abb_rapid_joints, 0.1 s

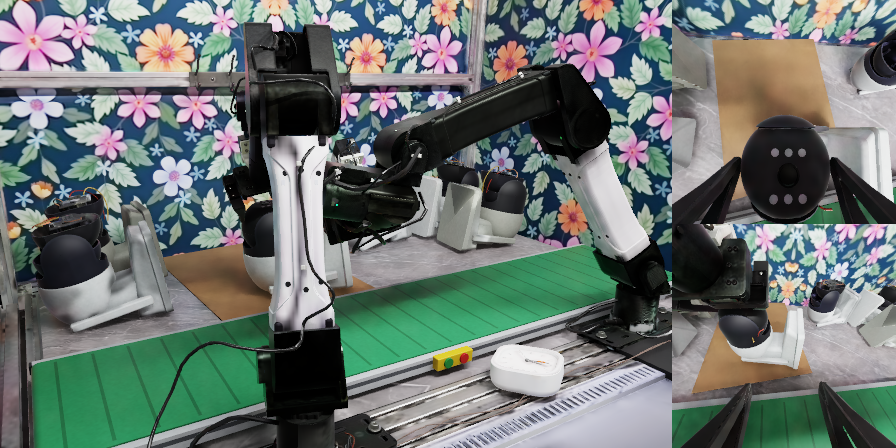R joints 74 123 103 -58 68 69, 281 73 176, 91 -19 -37, -15 -98 14, 70. L joints -19 103 87 -37 1 -15, 452 137 167, 55 -22 -80, -15 -98 16, 88. Camera -436 544 411, 81 -51 -27, -53 -85 1
T_ROB_R: MoveAbsJ [74.5,122.8,102.8,-58.1,68.3,69.2], vmax, fine, tool0;
T_ROB_R: g_MoveTo 69.7;
T_ROB_L: MoveAbsJ [-18.9,103.4,87.5,-36.7,1.4,-14.6], vmax, fine, tool0;
T_ROB_L: g_MoveTo 88.3;

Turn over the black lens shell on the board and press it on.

T_ROB_R: MoveAbsJ [74.4,123.5,104.2,-59.6,68.3,70.1], vmax, fine, tool0;
T_ROB_R: g_MoveTo 69.6;
T_ROB_L: MoveAbsJ [-18.6,104.1,85.9,-36.2,1.3,-14.2], vmax, fine, tool0;
T_ROB_L: g_MoveTo 79.2;
